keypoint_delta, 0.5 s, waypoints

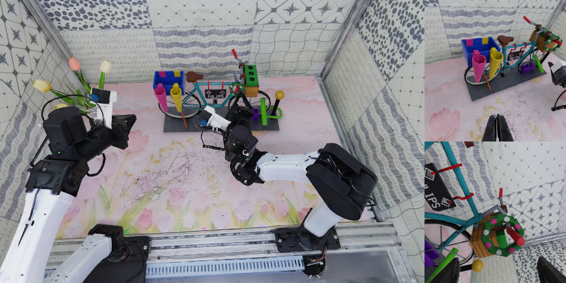R 74 605 501, 7 -4 100, 26 -96 -6, 75. L -227 538 394, 43 39 82, 90 -17 -40, 0. Camera 858, -1 86 51, 100 1 0

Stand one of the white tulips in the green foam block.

R503493494498501500502493498
